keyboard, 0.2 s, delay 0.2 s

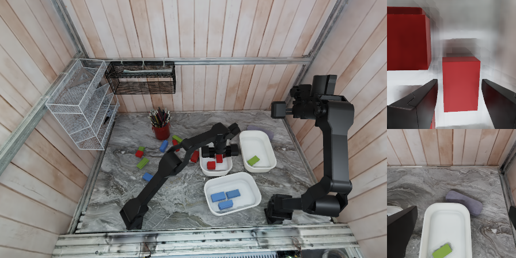R 372 498 514, -3 67 74, 100 0 3, 86. L 139 844 502, 8 99 7, 100 -8 2, 41. Camera 875, 0 77 64, 100 0 0

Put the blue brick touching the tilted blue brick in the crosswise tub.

L> a2 r10 s1 x1
